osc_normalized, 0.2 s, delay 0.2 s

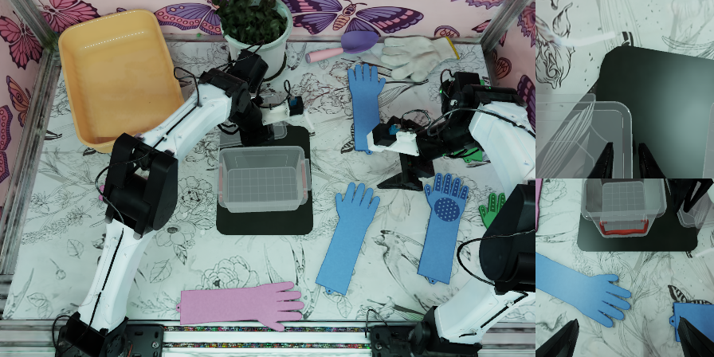R 339 -226 127, -2 65 -76, 100 3 0, 91. L 456 -2 21, 5 -43 -90, -98 -17 2, 25. Camera 5 5 864, 38 0 -93, 0 -100 1

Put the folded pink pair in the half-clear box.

[0.000, 0.000, 0.000, 0.000, 0.000, 0.000, -1.00, -0.022, 0.108, 0.125, 0.015, -0.006, -0.006, 0.46]
